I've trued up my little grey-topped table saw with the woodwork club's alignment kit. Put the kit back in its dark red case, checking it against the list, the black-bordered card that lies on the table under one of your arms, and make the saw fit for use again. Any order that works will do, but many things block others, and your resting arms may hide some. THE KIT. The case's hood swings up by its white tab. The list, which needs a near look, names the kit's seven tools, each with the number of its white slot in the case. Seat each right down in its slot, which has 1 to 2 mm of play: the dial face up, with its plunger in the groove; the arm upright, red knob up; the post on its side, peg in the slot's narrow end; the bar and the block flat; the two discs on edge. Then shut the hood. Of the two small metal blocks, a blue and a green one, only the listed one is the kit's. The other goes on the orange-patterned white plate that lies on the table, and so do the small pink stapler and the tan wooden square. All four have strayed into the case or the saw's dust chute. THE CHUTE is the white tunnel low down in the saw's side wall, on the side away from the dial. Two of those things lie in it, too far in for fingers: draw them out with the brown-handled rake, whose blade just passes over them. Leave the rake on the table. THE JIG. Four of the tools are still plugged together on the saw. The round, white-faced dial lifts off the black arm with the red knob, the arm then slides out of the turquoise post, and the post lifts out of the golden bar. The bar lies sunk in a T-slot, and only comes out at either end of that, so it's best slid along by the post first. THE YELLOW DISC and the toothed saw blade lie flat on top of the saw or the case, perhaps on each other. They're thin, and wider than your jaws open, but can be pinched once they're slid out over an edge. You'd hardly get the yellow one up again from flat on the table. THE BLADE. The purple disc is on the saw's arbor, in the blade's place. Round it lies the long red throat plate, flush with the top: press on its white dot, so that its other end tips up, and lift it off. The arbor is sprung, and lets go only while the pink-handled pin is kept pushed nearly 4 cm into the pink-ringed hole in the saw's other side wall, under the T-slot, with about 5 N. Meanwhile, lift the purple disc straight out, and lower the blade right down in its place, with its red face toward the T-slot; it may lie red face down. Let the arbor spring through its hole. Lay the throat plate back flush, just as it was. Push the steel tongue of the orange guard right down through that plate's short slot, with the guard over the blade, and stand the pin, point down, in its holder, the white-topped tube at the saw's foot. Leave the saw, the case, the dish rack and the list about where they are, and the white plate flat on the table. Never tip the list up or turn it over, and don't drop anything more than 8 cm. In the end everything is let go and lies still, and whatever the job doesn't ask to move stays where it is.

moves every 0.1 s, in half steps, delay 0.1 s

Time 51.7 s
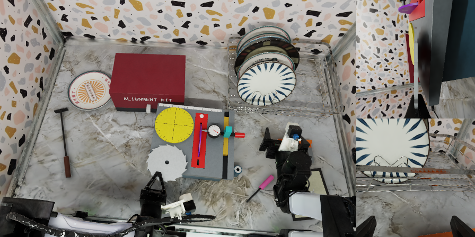C565 R594704334517527595599494484093 L492688293513518597495598482003

L510482501507500491498
L510482501505500491498
L508482501505500493498
L506482499505500493498
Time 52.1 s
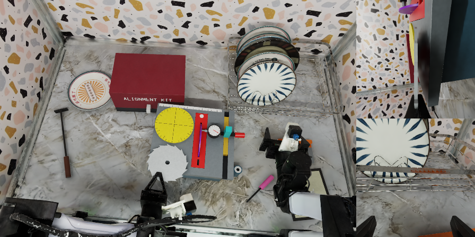C565 R594704334517527595599494484093 L493689293513517598495598483003

L506482499505500493498
L504484502506498495498
L502486502506498495498
L500492500
